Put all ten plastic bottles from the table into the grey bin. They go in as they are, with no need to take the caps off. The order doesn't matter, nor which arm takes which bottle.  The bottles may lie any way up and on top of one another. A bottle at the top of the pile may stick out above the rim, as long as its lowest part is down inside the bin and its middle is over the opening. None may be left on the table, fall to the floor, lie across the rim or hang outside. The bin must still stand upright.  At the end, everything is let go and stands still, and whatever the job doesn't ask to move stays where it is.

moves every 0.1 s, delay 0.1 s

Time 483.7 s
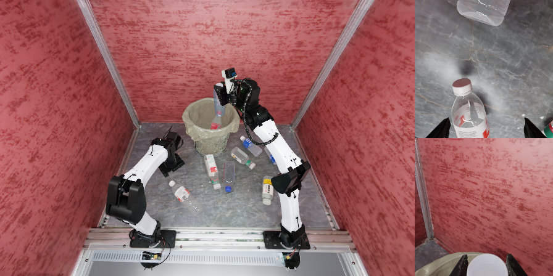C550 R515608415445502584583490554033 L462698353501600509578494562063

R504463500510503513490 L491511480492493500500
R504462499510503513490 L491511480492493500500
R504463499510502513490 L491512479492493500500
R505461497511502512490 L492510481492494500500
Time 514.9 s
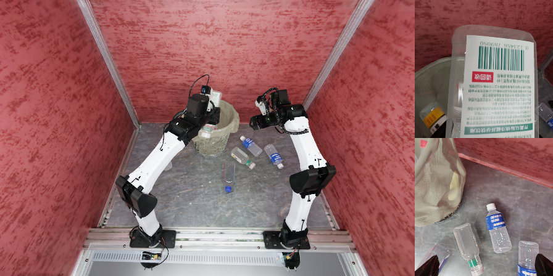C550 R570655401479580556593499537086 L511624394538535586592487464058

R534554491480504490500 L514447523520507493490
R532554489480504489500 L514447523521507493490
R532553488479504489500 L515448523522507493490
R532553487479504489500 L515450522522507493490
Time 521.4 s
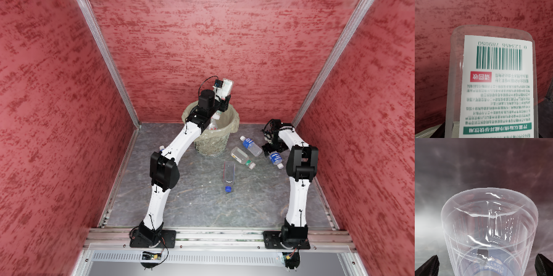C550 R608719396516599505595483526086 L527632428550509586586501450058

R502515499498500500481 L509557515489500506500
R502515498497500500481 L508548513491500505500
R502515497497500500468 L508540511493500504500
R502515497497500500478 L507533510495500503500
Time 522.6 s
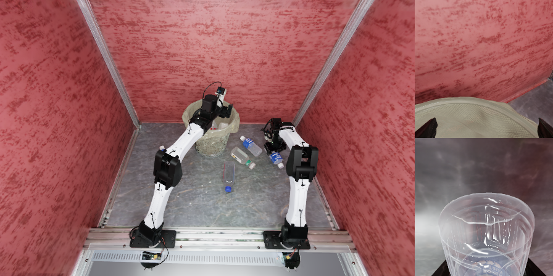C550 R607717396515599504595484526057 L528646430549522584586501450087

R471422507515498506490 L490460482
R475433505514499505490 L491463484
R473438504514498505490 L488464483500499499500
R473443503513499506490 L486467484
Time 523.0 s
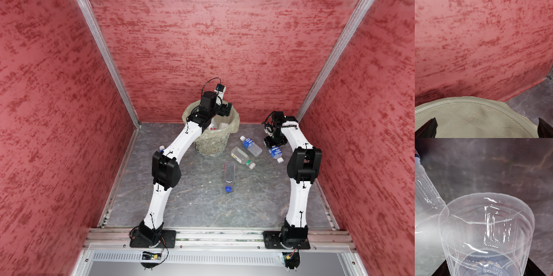C550 R602703398511598514595486527057 L526640427549524584586501450087

R479452502511499505490 L489476488
R476445504514499505490 L483481487498498500500
R473438504516499506490 L478483486498496500500
R468432506518498507490 L473483483497495500500
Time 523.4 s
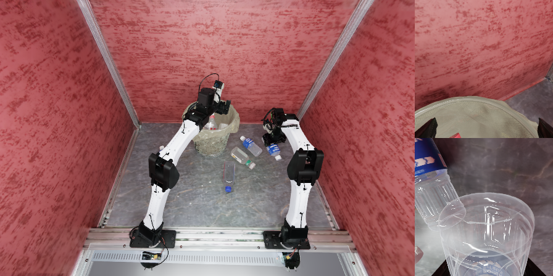C550 R598696399507598519595488527057 L523635424548525584587501450087

R473439505516498506490 L478487486498496500500
R473440504516498507490 L478491488497496500500
R473440503516499507490 L477499489496495500500
R469435504518498508490 L474506488493494501500
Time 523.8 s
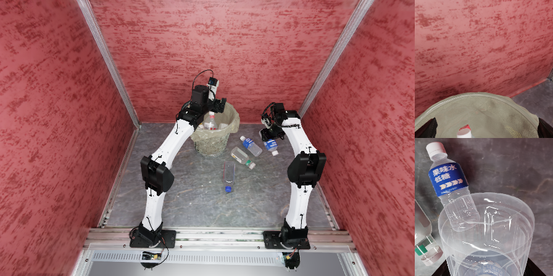C550 R591686401502596529595490528057 L516629420545526585588501453087

R473441502517499507490 L479505491495495501500
R472438501518498507490 L478501490496495500500
R471435503519498508490 L476501489496494500500
R468432506521498509490 L472504487495494500500
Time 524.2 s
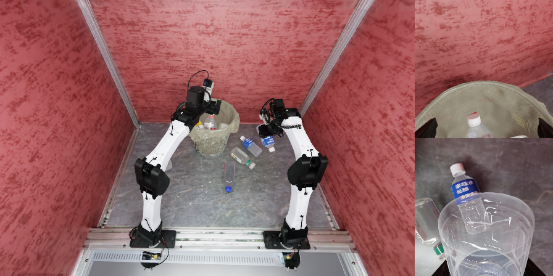C550 R585678402497593537595491529057 L510631417541530586590501457087

R473439506519498508490 L478501491497495499500
R472436505520498509490 L478502490497495499500
R471432505522498509490 L478504490496494499500
R466426505524498510490 L474507488496494500500
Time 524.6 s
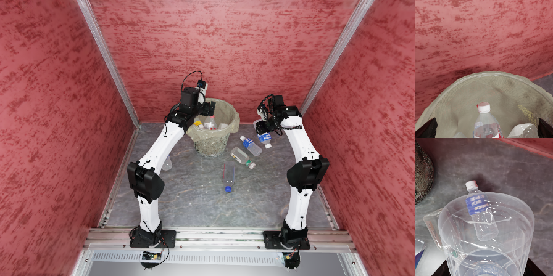C550 R578670403491589545595493531057 L502631414537533587592500460087

R472433504521498509490 L480503492497495499500
R480441502518499507490 L487501495498496499500
R481440503519499508490 L486502494498496499500
R475435502521498509490 L481507491496495499500
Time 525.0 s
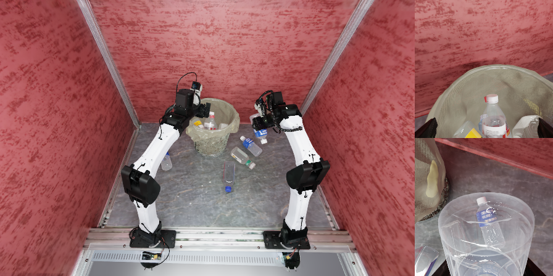C550 R572662404487584553595495532057 L497632412534535587593500464087

R466424503524497511490 L473508488496493500500
R471427501523497510490 L479502491498494499500
R480436500520498509490 L487500494499496499500
R481438499519499509490 L487504494498496499500
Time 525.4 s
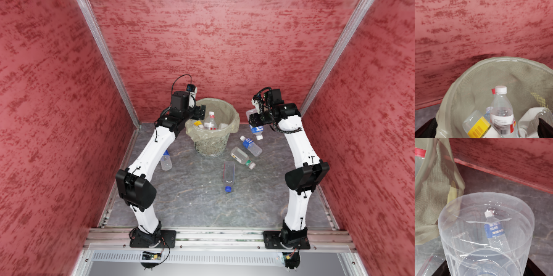C550 R565654406481577561594496534057 L491633409530537588595500468087

R475433500521498510490 L481510492496495500500
R467424501524497512490 L474511489496494500500
R472430500522497511490 L479505492497495499500
R482440499519498509490 L488502494498496499500
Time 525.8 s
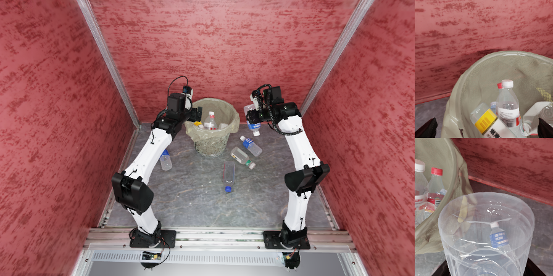C550 R560647407477571567593497536057 L485635407527539588596499471087

R481440499519498509490 L488504494498496499500
R475432498522498511490 L482510491497495499500
R466421498526497513490 L474512488496494500500
R472428498523497512490 L479506491497494499500
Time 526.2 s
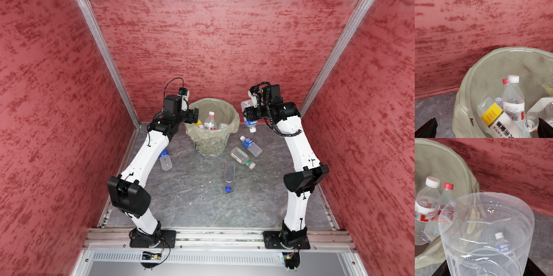C550 R555642408473565571593498537057 L481636404524541588597499474087

R484435496520499510490 L489502495499496499500
R484433497521499511490 L488506494498496499500
R476429497523498512490 L480513491496495500500
R478432496521498511490 L482511493497495500500
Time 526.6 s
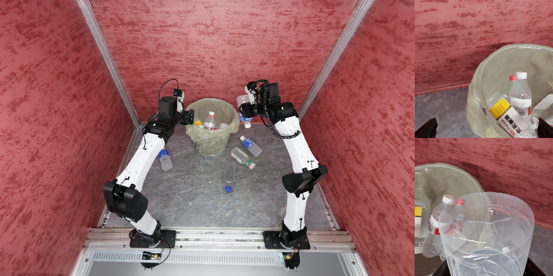C550 R549635409468557576592499539057 L476637402521542588597499477087

R475428495522497512490 L481507492498495499500
R472429498523497513490 L478509488497494499500
R465434502524497514490 L469514485496493499500
R469446502520497512490 L474511488497494499500
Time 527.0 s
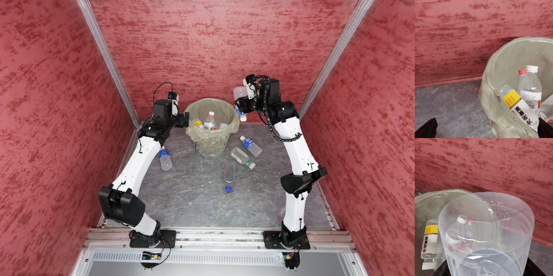C550 R542623408462544581590500543057 L469639399516543589598499482087

R469447502520497512490 L473511487497493499500
R469443503522498513490 L472514486496494500500
R463442503523497514490 L466519483495492500500
R458445502523496514490 L462519481495492500500
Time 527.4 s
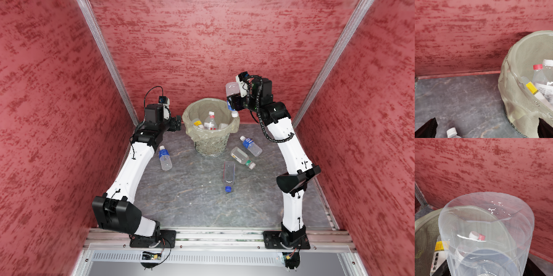C550 R532620411456534583588500547057 L459641395509545589600499490087

R460452502521496513490 L465518480495492500500
R464459502519497513490 L466519481495493500500
R471462501517498512490 L470519483495494500500
R475465500515499511490 L473519485495495500500
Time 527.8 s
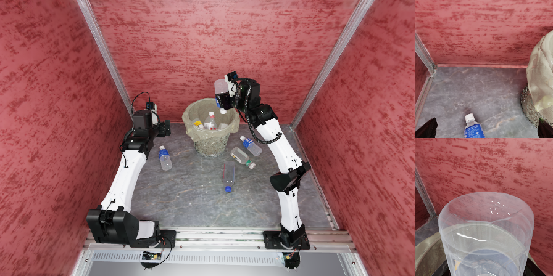C550 R519618414450524583586500552057 L445644388499547588600500501087

R478469500513499510490 L479518488496496500500
R480475500511499509490 L483516489496497500500
R483475498510499509490 L486515491496497500500
R485472496510499509490 L487512492497498500500
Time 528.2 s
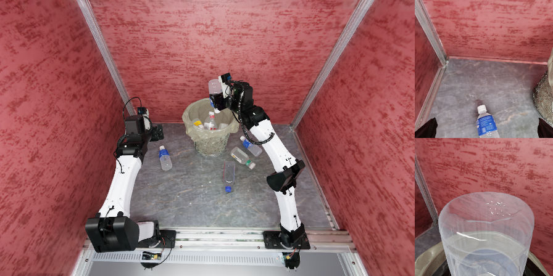C550 R513620416447519583584499554057 L437648384493549587600500508087

R486471496510499509490 L489513493497498500500
R487472496510499508490 L490513494497498500500
R487475496509500508490 L492512495497499499500
R488475496509500508490 L492510496497499499500
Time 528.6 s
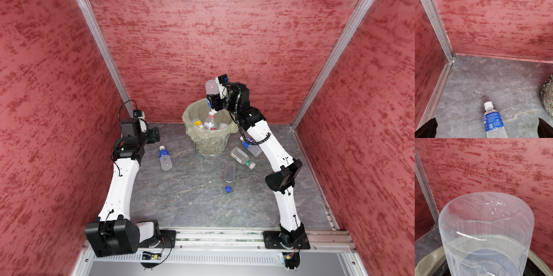C550 R510621416446517582584499555057 L433649382490549586599500511087

R490474495509500507490 L495510497
R491473495509500508490 L496510497
R491473495508500507490 L496511496497500500500
R492472495508500507490 L496510497
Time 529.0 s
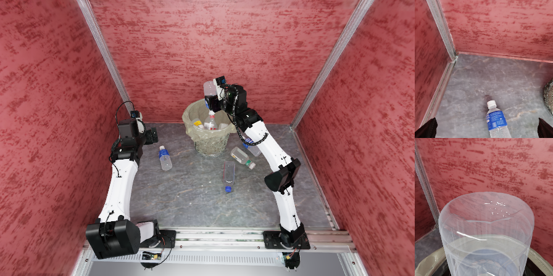C550 R507624417446517582583499555057 L431650381489550586599500512087

R492470494509500508490 L496510497497499500500
R492466493509499508490 L496510497
R494463492510500508490 L497510497
R495463492510500508490 L498509498
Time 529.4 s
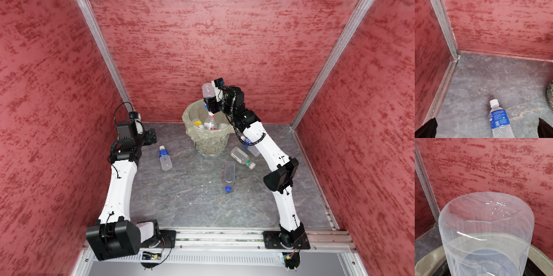C550 R506626418445518582583499556057 L429650380488550586599501514087

R495462492510500508490 L500509499
R496463492509500508490 L501509500
R496464492509500508490 L501509500
R496464492509500508490 L501509500
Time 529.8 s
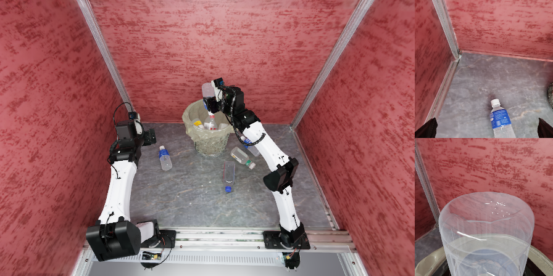C550 R506626418445517582583499556057 L429650379487550586599501514087

R497466493508500507490 L501509500
R500470494507500506490 L501507500
R502477496505500505490 L500505500
R503489499502501503490 L500503500
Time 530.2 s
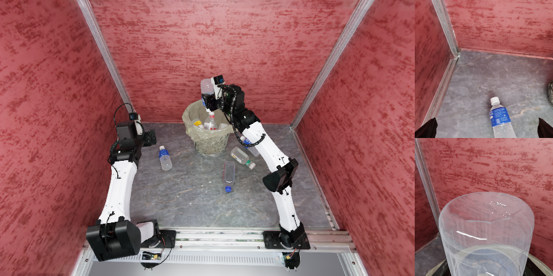C550 R504619416444509582583500556057 L429652379488551585599501513087

R502496499 L500503501
R502498498 L500502501
R502498498 L500502501
R501498498
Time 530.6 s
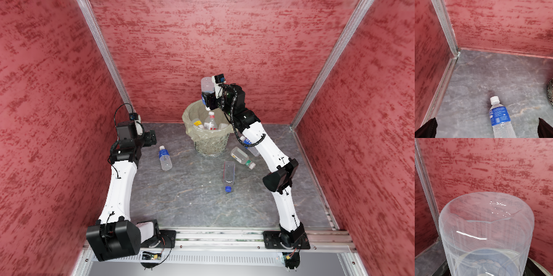C550 R504618416445507583583501555057 L429652379488552585599501513087

R501498498
R501498498
R501498498
R501498498
R501498498
R501499498
R501498498
R501499498
hold
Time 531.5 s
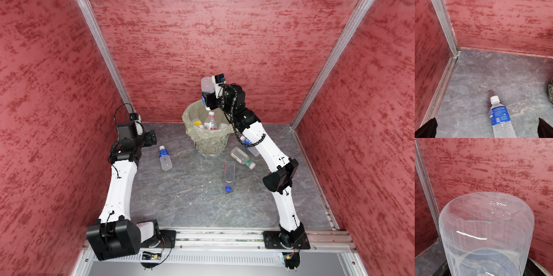C550 R504617416445507583583501555056 L429653379488552585599501513087

hold
R500503500
R499505501
R499507502
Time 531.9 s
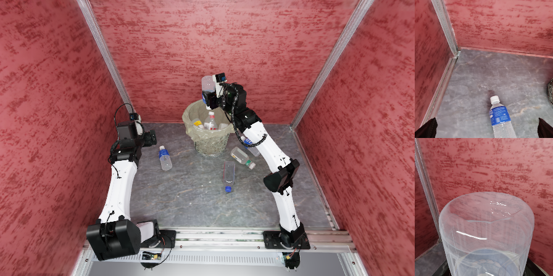C550 R505615416445506583583501555057 L429653379488552585599501513087

R499506502
R499506502
R499504501
R499503501
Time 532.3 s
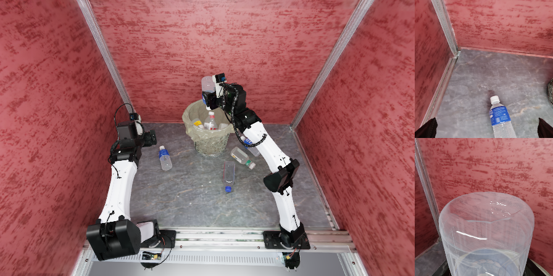C550 R505616416445507583583501555057 L429653379488552585599501513087

R499503501
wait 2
R498509502499499498490 L504501499
R497517504497499497490 L508503497498500500500
R495529506495499496509 L514506495496501500500
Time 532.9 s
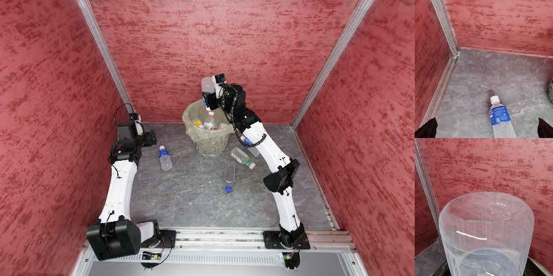C550 R505618416445508583583501555057 L429653379488552584599501513087

R494537507493499495500 L519507492495501500500
R493544508492499494500 L522509490494500500500
R493542507493499495500 L522509488493500500500
R493546507493499495500 L522510486492499501500
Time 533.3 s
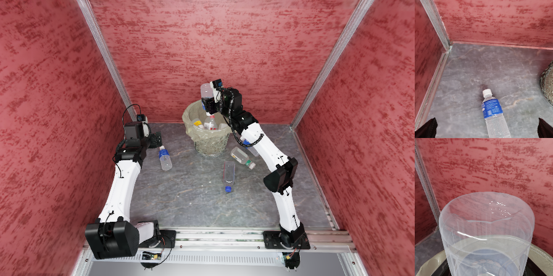C550 R504628417446517582583501555057 L437656378492557582600502509087

R492548507493499494500 L521509485492499501500
R492539507495499496500 L522508485493498501500
R492531506497499497500 L521507485493498501500
R492530507497499498500 L520506485494498501500
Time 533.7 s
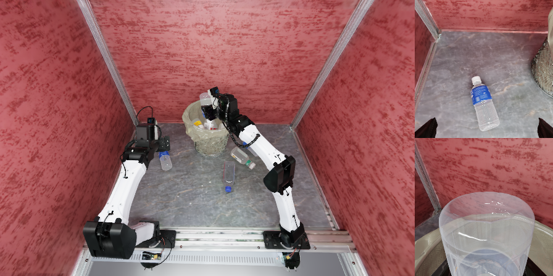C550 R503641418447527580583501555057 L446660375494564577600503505087

R492530507497499498500 L519506486493498501500
R493522507 L519505487493498501500
R493518507 L520506487493498502500
R493517507500499499519 L520506488494498502500
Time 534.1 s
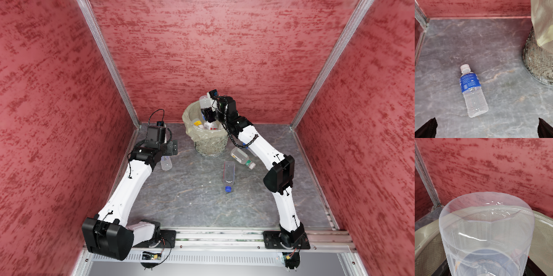C550 R503645418447530580583501555057 L455664371496570572600504501087

R493516507500499499519 L520506488494498502500
R494516506499499499525 L519505488494497502500
R496512503499499499515 L519504488494497502500
R501495497499499499508 L519505488494497502500
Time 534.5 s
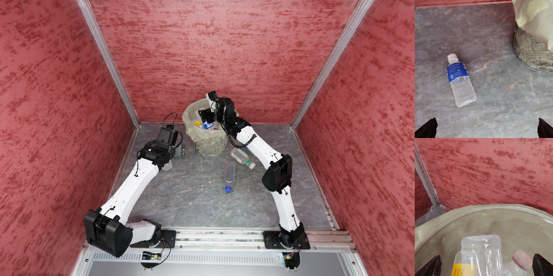C550 R501648420447530579583501555085 L464668367497575566600506498087

R505479491 L518506488494497502500
R508464486 L518506488494497502500
R512451482 L518506488494497503500
R511455483 L510502491496497502500
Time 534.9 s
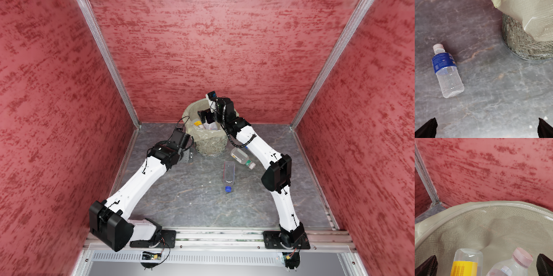C550 R502647419447531579583501555089 L473672364498579561600507495087

R517458480 L509503491496497503500
R523464478497502498500 L511503490495497503500
R535462474496504498500 L517505489495498503500
R546454473498506499500 L521507488494499503500
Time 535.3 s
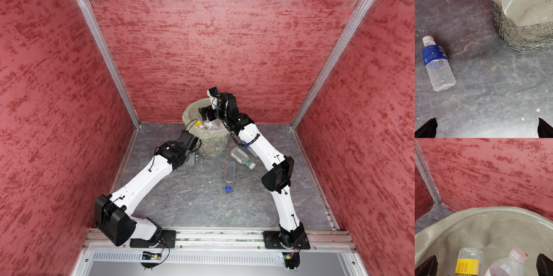C550 R504641417448533578583501555089 L479674361498583556599507493087

R554459473497508500500 L518508487494498504500
R558469476496510499500 L518507488494498504500
R560483481495511499500 L518507487494498504500
R558494482494511498500 L517508487494497504500
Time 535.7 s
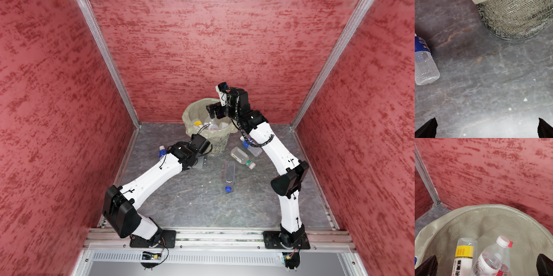C550 R515631410451535580586501552089 L488678358498586551599508490087

R557498482494511498500 L517508487494497505500
R556495482495512499500 L517508488494497505500
R555492481496512500500 L516508488494498505500
R555492480497512500500 L516509488494498505500
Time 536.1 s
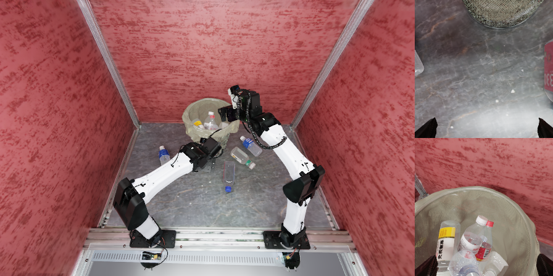C550 R529634406460542582590501544089 L497682354498589545599509487087

R555493480497512500500 L516509487493498505500
R555495480498512500500 L518509487493498504500
R554497480498511500500 L518510487492498504500
R553498480498511501500 L518511486491499504500
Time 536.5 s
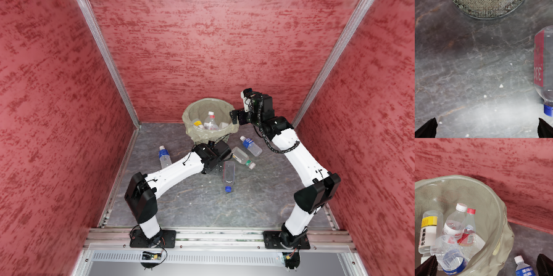C550 R544636402469546583594502534089 L505685352496591540598511486087

R551496481499511501500 L519512486491499504500
R550496481500511501500 L519513486490499504500
R549496481500511501500 L519514486490499504500
R549496481501511501500 L518514487490498504500
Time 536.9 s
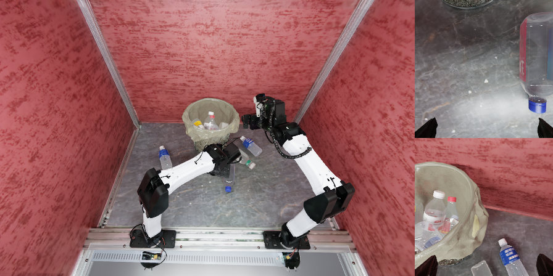C550 R558640397477549584597502525089 L514689350496594534598510484087

R549496482501511501500 L517514487489498504500
R548497481501511501500 L517513488489498504500
R547497482502511501500 L515513489489498504500
R545499481502511501500 L512513489489498504500
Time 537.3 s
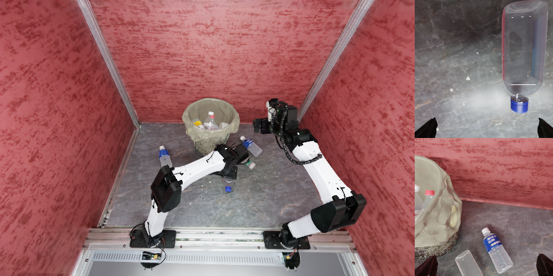C550 R573644393487551585599502515089 L523694349496596527598509483087

R545499481502510500500 L509512490489498504500
R544499481502510500500 L507510491489498504500
R543498481502510500500 L505509492490498504500
R541499481502509500500 L503509493490498504500
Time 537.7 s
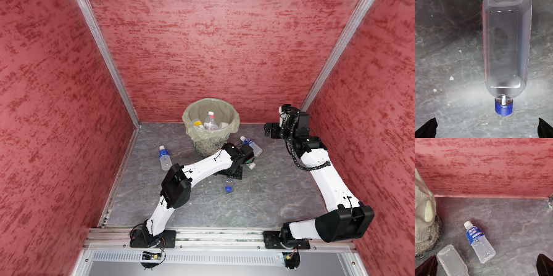C550 R587647388497552585600501503089 L530698349497598519598507483087

R537499482502508500500 L500509494490498504500
R533499484502507500500 L499508495490498503500
R527498485502506500500 L497507495491498503500
R524497487502505499500 L495506497491498504500
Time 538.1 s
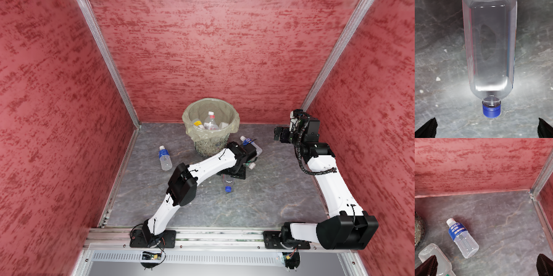C550 R599650384505553585600501493089 L534700349499599514598504483087

R520496487502504499500 L493506499492498504500
R518495488502503499500 L492507500492498504500
R516495489502503500500 L491507498492498504500
R514495490502503500500 L492506499492498504500
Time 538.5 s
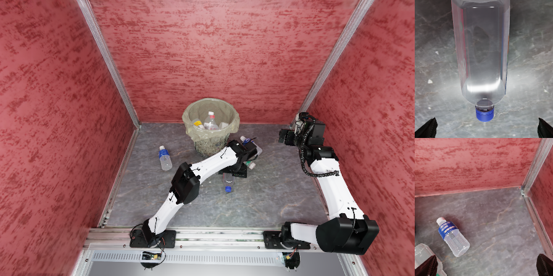C550 R605652382509553584599501488089 L536701351500600509599501485087

R513495490502503500500 L493506499492498503500
R512495490502502500500 L492506499492498503500
R510493491 L490505497493499504500
R509493491502502499500 L490505497493499504500
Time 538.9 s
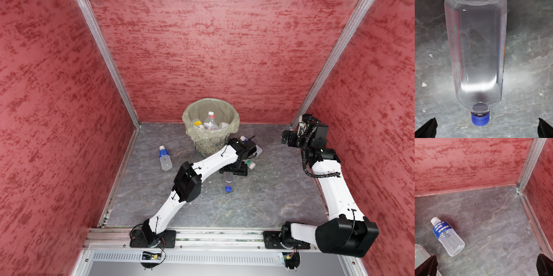C550 R608653381511553584599501486089 L538702352502600506599499486087

R509493491 L491504497493499504500
R508494491 L490504497494499504500
R509493491 L490505497494499504500
R508494491502502500500 L489505497493499504500
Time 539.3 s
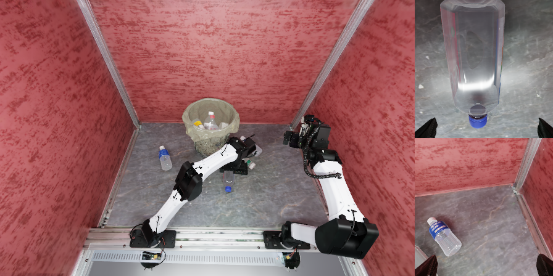C550 R610654380513553584599500485089 L538703353504600504599497487087

R506493492 L490505496494499505500
R504493492 L489505496495500505500
R504492493 L488504494495500506500
R504492493 L488503494495500505500
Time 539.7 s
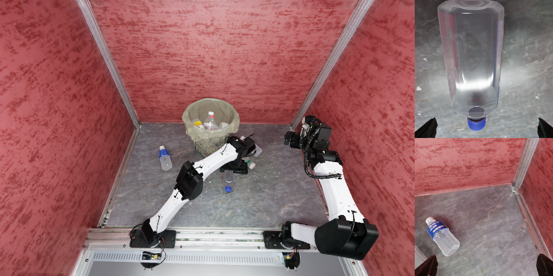C550 R611654380513553584599500484089 L539704354504600503599496487087

R504492493 L488503494495500505500
R503492493 L488503494496500505500
R502493494 L489503495496500505500
R501497496 L492502496497499504500
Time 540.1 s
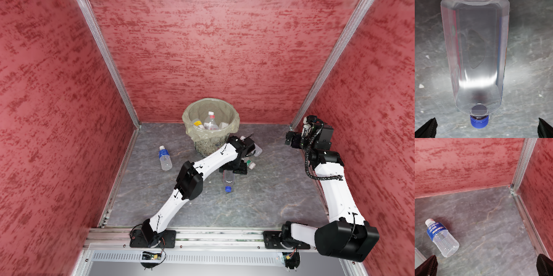C550 R612652379514551585599500483089 L537704353502600500599498487087

R500501498 L495501497
R500503499 L497500498
R500503499
R500503499
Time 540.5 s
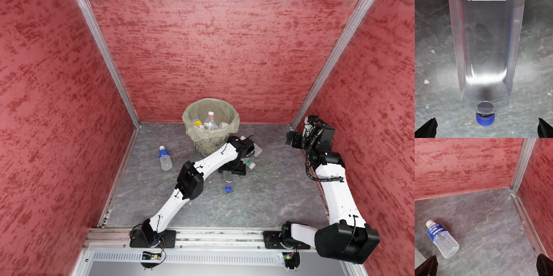C550 R612651378514550585599501483089 L536705352499600498599501488087

R500503499 L501499501
R500503500 L501499501
R500502500 L501499501
L501499501
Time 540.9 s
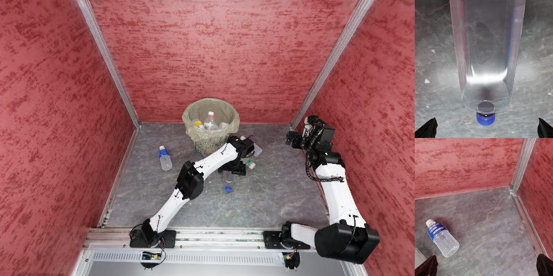C550 R612651378514551585599501483089 L536705352499600498599501488087

L501499501
hold
L501499501
L501499501
L501499501
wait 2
R498502503499499499494 L501505501503500499500
R496504505498498499494 L500512502505500499500
R493507509497496499490 L499519502511501499500
